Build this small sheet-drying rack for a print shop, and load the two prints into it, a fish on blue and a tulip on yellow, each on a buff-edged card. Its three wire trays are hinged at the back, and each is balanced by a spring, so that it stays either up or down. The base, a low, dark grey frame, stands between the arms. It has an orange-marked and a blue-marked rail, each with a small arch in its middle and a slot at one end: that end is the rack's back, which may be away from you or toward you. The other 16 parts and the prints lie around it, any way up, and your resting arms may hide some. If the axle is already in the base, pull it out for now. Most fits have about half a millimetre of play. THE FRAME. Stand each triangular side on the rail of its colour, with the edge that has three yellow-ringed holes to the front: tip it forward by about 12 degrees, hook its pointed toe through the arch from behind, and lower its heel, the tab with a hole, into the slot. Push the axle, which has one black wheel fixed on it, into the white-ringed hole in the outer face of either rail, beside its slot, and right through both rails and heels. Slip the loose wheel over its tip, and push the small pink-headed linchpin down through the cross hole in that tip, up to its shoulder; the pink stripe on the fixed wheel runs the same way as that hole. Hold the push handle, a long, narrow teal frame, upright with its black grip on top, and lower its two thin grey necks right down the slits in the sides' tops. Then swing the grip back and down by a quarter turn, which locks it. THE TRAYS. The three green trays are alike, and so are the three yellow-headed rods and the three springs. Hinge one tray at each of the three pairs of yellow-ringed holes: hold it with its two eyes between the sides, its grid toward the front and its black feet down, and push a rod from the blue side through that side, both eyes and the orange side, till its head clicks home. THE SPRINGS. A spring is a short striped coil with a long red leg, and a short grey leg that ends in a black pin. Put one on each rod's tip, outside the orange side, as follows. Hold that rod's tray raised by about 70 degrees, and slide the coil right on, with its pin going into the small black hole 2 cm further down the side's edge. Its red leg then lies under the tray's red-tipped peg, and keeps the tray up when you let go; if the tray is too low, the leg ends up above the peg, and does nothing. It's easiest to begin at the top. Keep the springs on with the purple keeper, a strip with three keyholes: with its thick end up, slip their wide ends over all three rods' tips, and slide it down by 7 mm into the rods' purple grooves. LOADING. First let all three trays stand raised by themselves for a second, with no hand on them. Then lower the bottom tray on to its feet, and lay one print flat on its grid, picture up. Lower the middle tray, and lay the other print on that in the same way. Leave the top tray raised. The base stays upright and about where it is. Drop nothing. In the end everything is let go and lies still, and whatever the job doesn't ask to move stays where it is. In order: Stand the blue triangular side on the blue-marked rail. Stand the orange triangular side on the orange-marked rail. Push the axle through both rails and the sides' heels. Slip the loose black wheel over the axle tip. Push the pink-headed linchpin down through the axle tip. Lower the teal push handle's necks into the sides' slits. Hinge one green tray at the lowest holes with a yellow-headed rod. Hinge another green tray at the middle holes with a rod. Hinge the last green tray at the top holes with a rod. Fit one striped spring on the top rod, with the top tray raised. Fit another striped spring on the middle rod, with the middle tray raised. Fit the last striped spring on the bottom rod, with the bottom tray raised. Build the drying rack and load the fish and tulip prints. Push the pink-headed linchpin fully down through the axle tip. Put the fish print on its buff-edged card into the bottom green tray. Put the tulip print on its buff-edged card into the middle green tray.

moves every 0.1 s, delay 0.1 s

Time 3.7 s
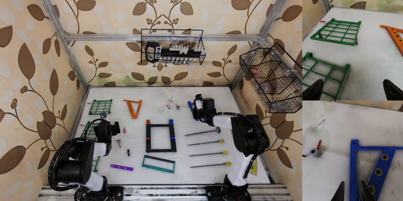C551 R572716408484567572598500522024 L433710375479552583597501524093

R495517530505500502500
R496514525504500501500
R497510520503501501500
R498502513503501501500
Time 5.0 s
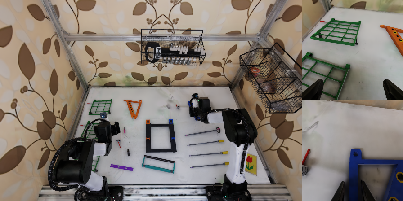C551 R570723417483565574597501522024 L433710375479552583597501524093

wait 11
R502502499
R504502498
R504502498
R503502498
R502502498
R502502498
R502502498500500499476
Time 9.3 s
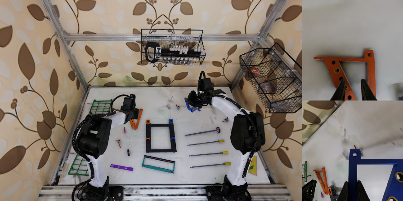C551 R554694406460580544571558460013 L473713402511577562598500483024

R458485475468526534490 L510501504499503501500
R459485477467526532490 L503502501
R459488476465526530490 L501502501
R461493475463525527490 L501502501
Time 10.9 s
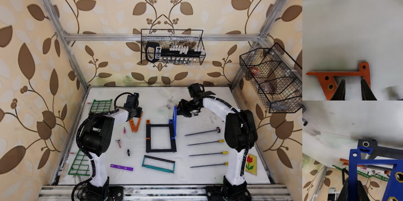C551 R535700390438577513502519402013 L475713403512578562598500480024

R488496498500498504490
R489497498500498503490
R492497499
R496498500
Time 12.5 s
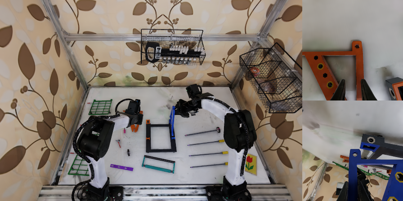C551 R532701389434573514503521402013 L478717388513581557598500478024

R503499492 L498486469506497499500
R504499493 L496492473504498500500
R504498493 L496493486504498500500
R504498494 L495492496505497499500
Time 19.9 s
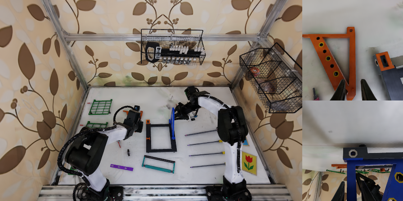C551 R532709386432574495503496400022 L479716380513577562598500480024

R503496503504500497500 L505522527502500498500
R503496503505499497500 L503516523502500499500
R504496503505499497500 L503506518
R505496504505499497500 L503500515503500499500
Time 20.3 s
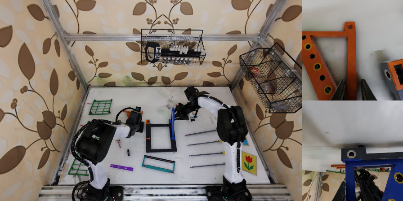C551 R532709386432573494503495400022 L479723384513578561598499480024

R504496504505499497500 L502499512503500499500
R503496503504499498500 L502499511
R502495502504499498500 L502501510
R501494502503500499500 L501501509
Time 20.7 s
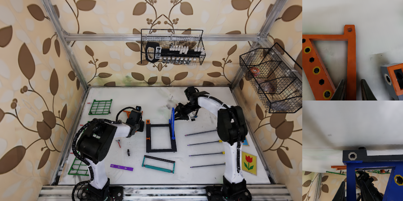C551 R533709387434575496504497400022 L479723386513578562598499480024

R500494502 L501501508
R500494501 L500499505
R500497501 L501498504
L501499502
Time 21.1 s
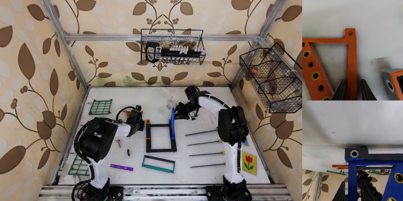C551 R533707387434575497504500400022 L479723387513577563598499480024

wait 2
L499502499
L499501499
hold
L500501499499500500476
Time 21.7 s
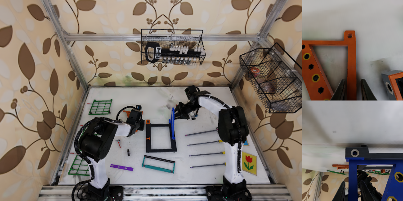C551 R533708387434575497504500400022 L480723388514576563598499480024

L500501499499500500476
L500501499499500500487
L500501499500500500487
L500501499500500500487
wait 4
R507496495498498499500 L497498491495500501490
R514491491497497498500 L495495484491499502490
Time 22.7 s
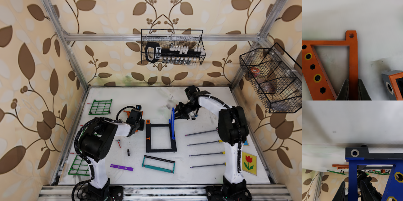C551 R533708387434575497504499400022 L480723388514576563598499480013

R531487494500497493500 L497480480485496497490
R545483500505498489500 L500467475480492492490
R565490502509498480500 L508445481476483480490
R578497504513497473500 L514427487474476471490
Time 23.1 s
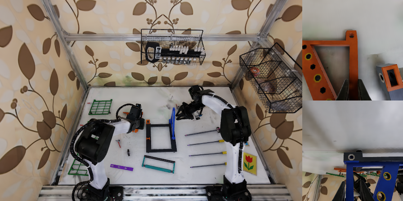C551 R544706387440580498505501400022 L481716384516584552598490486013

R585506497511496468500 L517419492475471464490
R588513488507496466500 L517421490475469461490
R587514480503495466528 L515445486473470462490
R586511477501494466528 L515462487472471463490
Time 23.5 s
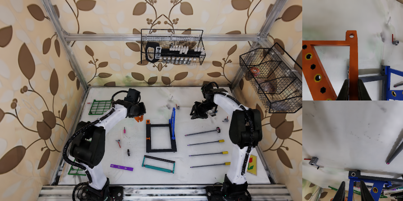C551 R568708386465593506507509401034 L487691389533583545588455518013

R583505473499493467515 L514479487471473466490
R581502470497493469500 L513487489470475468490
R571500469496494473500 L513493490469476471490
R563499470494495476500 L512495491469478472490
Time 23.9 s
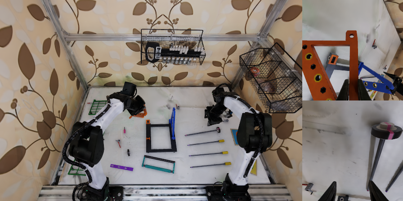C551 R591710379490599505513507401049 L490687388548580536562440551013

R547498474494496481500 L511494491469479474490
R536498479495497486500 L511492491469480475490
R522498485496498491500 L510490491469481477490
R513498490497500495500 L510490490469482477490
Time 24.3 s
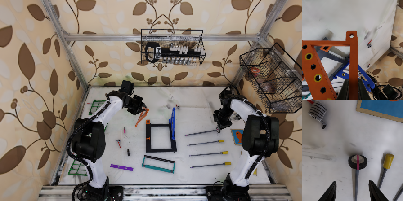C551 R602710373502600502515502401049 L492687388559576528535445576013

R508497494498500496500 L509490490469483478490
R507497494498500497500 L509490490469484479490
R507498494498500497500 L508489492471485480490
R507497494498500497500 L508489494473486481490
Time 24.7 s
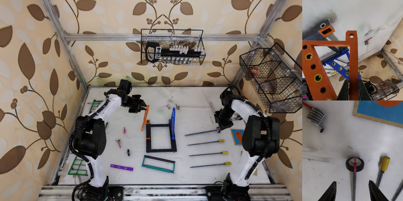C551 R602710373503600502515502401049 L493686388568570521511462592013

R507498494498500497500 L506496496478489484490
R506498495498500497500 L505504499483492486490
R504499496 L503514496488496491490
R502499498 L502523492491499495490
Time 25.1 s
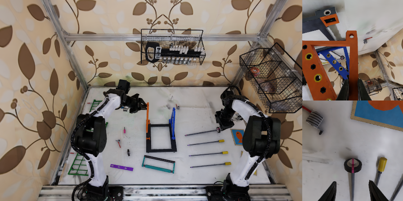C551 R603710372505600501515500401049 L493687389574565519498475597013

L501520489492500497490
L502511490494500497490
L503502492495500497490
L503498493496500497490
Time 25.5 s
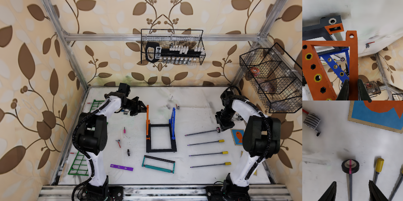C551 R604710371505600500516499401049 L493692388573566517498477597013

L503498492495501497490
L502498492495501497490
L502499492496501497490
L502499493496500498490
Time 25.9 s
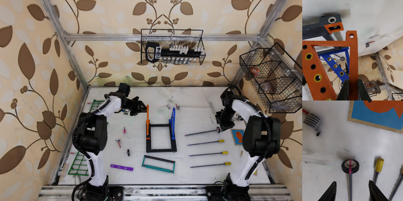C551 R604710371505600500516499401049 L494692388575565516498478598013

L501500494497500498490
L500500495
L500500497
L499498499
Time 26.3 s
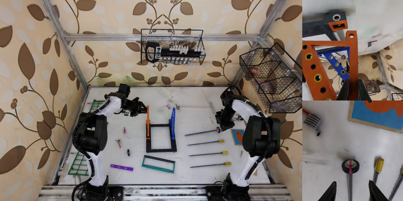C551 R604710371506600500516499401049 L494692386576564514497482598013

L499498500
L499498500
L499498500
L499498501
L500497501
L500497501
L500497501
L500497501
L500497501
L500497501
L500498501
L500498501
L500498501
R501509506503500500500 L500499502503500499490
R502517513505500499500 L500501504504500499490
R503528511504500500500 L500505502504500498490
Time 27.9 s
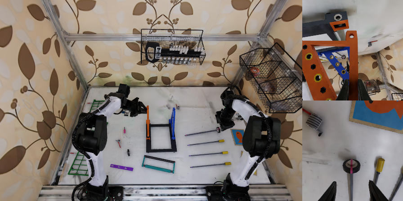C551 R604710373506600503516502401049 L494692386576564515497481598013

R503537506 L499509500503500498490
R502538496497500501500 L500509495501500499490
R502532491495500501500 L502506492500501500490
R502521492496500501500 L503502494
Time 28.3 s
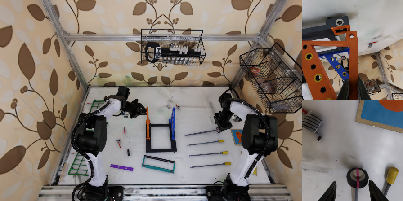C551 R604718374506600503516502401049 L493695385576563515497481598013

R501514494 L503500497
R501511494 L503502499
R501511494 L503503499
R501511493 L503503499
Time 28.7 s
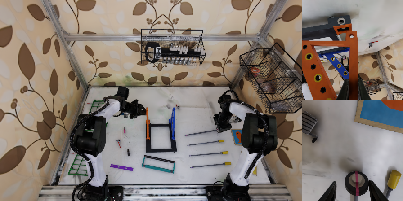C551 R604719374506600503516502401049 L493694384576563515497480598013

R501511493 L502503499
R500509494 L501503500
R500506497 L501503499
R499502499 L501503499
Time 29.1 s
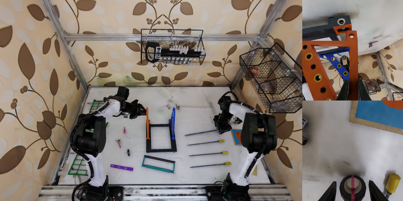C551 R605722372505600500516499401049 L493694385576563516497480598013

L501503499
hold
hold
hold
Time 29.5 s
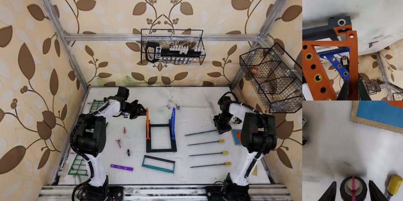C551 R605722373505600501516500401049 L493695384576563516497480598013

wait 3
L501501499
L501501497
L501501495499499499490
L500501493
L500502492498500500490
L500503490496500500490
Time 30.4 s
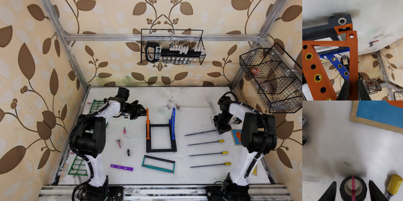C551 R605722373505600501516500401049 L494694384577562517497478597013

L500504491495500500490
L500504491495500500490
L500504491495500500490
L500504491495500500490
L500504491495500500490
L500504491495500500490
L500504491495500500490
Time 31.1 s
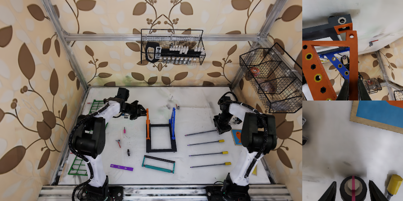C551 R605722373505600501516500401049 L494694383577562517497477597013

L500504492495500500490
L501504493496500500490
L501504493496500500490
L500500500500500500490
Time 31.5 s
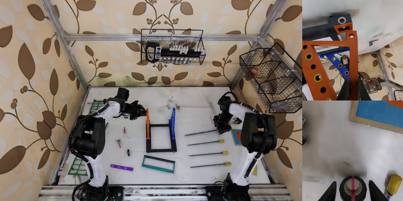C551 R605722373505600500516500401049 L493694383577562517497478597013

L500500500500500500490
L500496508505500500490
L500496508505500500490
L499495509504499500490
L497496511503499500490
L497497512502499500490
L498498513500499500490
L498499514
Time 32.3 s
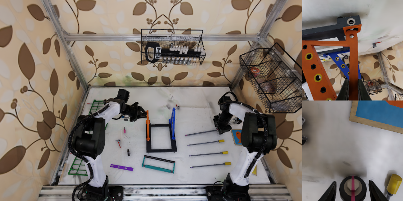C551 R605722372505600500516500401049 L494696381577563513497483598013

L498500514498499500490
L498501514497499499490
L498502514497499499490
L498502514497499499490
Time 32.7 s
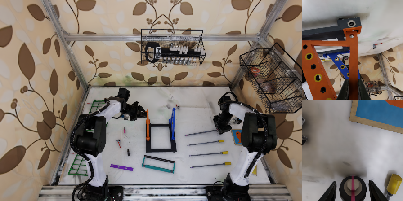C551 R605722372505600500516500401049 L493696382576564511497486599013

L498502513497499499490
L498503513497499499490
L498502512497499498490
L498502512497499498490
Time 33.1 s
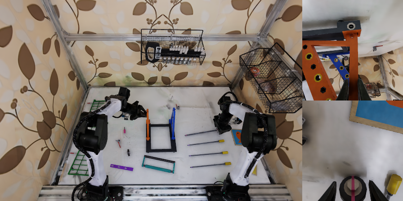C551 R605722372505600500516500401049 L493698383576564508497490599013

L498503512497499498490
L498503512496499498490
L498503512496499499490
L498503512497499499490
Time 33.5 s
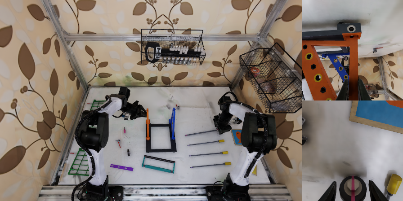C551 R605722372505600500516500401049 L493699384576564506497495600013

L498503512497499498490
L498503512
L498503513498499498490
L498502512
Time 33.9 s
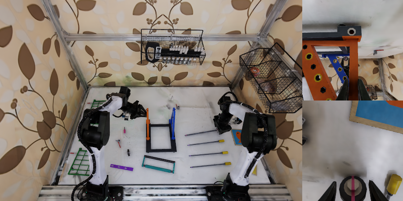C551 R605722372505600500516500401049 L493700385577564504497498600013

L499501512
L498500511
L498499511
L499499511
L499499511
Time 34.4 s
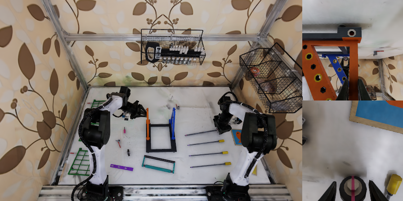C551 R605722372505600500516500401049 L493701385577564502497500600013

L499499510
L500498509
L500500500500500500490
L500500500
